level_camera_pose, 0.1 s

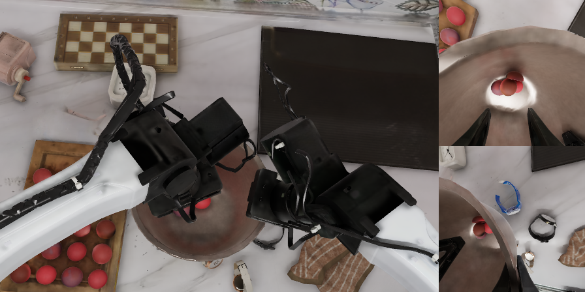R 122 704 241, -27 92 30, 94 32 -15, 8. L 10 709 258, 13 97 20, 91 -19 37, 49. Camera 863, 8 90 42, 100 -8 0
R531676310473592530594532485008 L502677315513597520591481537049

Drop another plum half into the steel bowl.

R531676310473592530594532485000 L503677315513597520591481537050
